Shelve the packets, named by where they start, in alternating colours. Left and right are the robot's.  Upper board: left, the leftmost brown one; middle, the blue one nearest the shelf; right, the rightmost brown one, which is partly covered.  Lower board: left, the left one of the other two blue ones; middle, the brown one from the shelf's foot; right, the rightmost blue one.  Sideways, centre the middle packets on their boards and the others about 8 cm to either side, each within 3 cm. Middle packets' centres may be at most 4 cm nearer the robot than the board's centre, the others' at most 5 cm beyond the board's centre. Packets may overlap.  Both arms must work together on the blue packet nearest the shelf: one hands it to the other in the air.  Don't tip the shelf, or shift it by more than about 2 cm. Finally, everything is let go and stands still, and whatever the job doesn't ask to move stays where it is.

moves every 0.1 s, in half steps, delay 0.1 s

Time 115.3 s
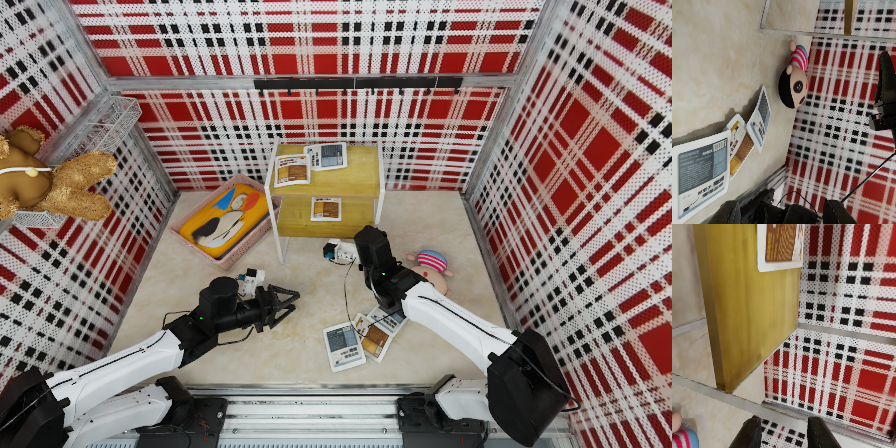C551 R523661376498537593499407537025 L476682335583540539534408521044

R554500453 L521542471508520497500
R570508440495498496500 L524560459506522498500
R552502452 L518544468504518499500
R548502455496496498500 L519538472508518497500
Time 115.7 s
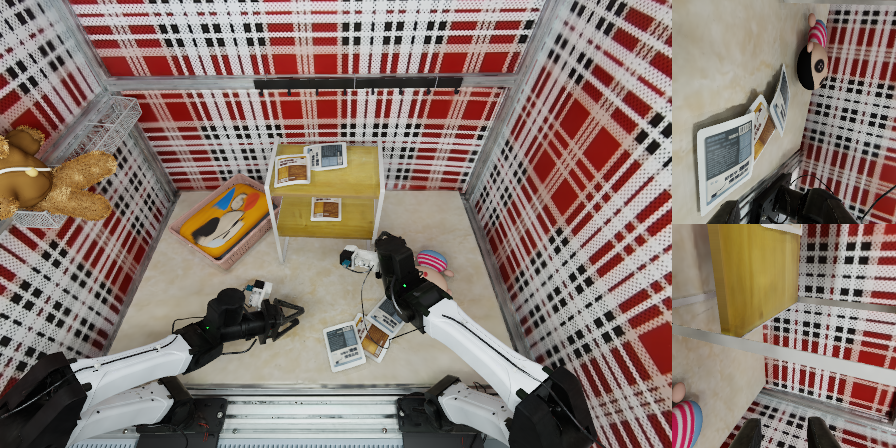C551 R531660370498536593500407536025 L477691330586541532537409519044

R552510452495496496500 L523536474509518495500
R567518440492496496500 L526558465508522497500
R546512452495496496500 L518542471506518498500
R543512451493494498500 L518526481508516494500
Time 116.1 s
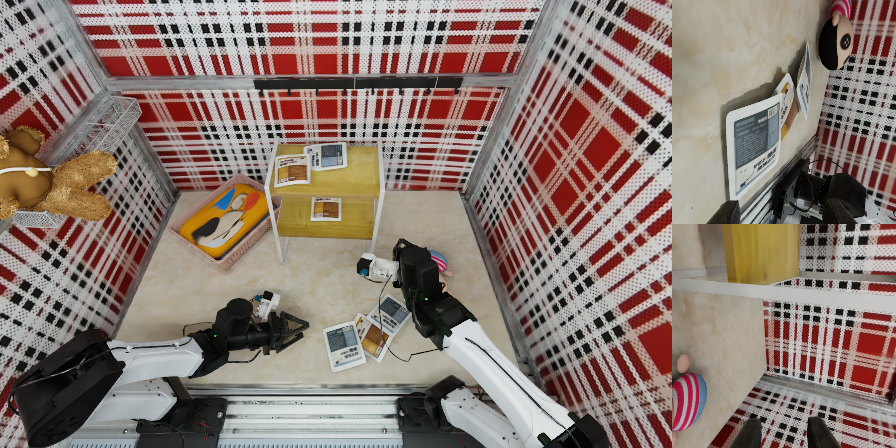C551 R541659364499535594500406535025 L480700325587543524540410517044

R546522449492494496500 L521516488513516490500
R560528438491494495500 L524534482509518493500
R542520450492494496500 L515530481506514495500
R533524449490490497500 L511504489508510494500
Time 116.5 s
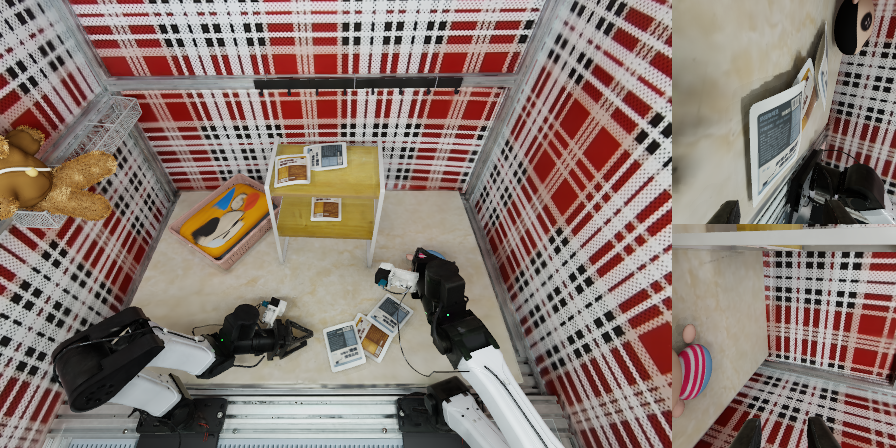C551 R551659357501534594501406534025 L482707322588543518541410514044

R537532446490490497500 L509484498511506491500
R546538439490492497500 L506488501508504494500
R528528448492490499500 L503494498505504496500
R510526454493486501500 L503496498503504498500
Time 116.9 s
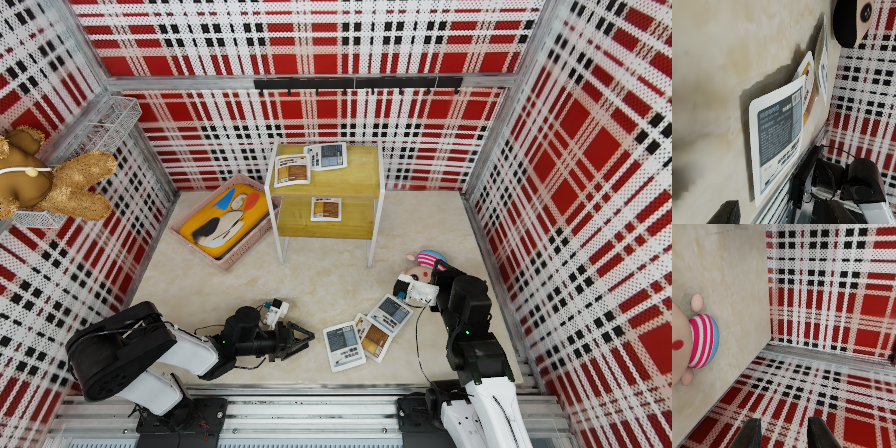C551 R561660350503534594501406534025 L483707322590541517539409511044

R503534462488484501500
R505534461491486502500
R497526470493488501500 L499504498
R489524473493486501500 L499506498
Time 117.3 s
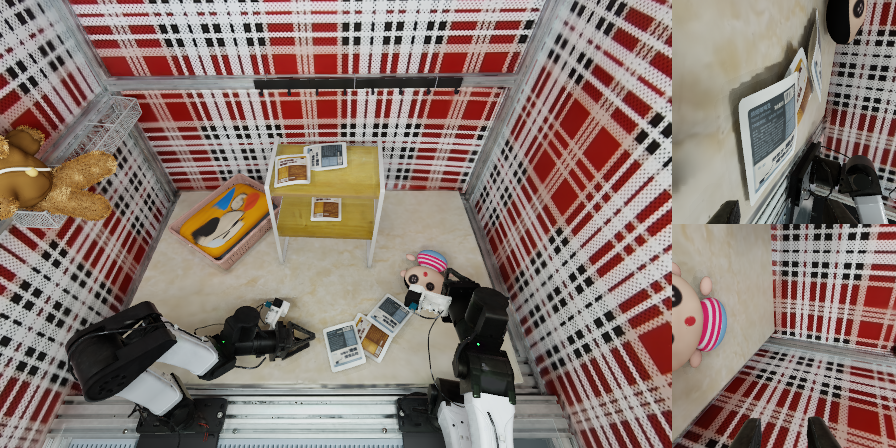C551 R566662345503535594500406535025 L484706322591539517538408509044

R489522476494488502500 L497506500
R496520475494492502500 L497504500
R496520475494492502500
R494520476494490502500
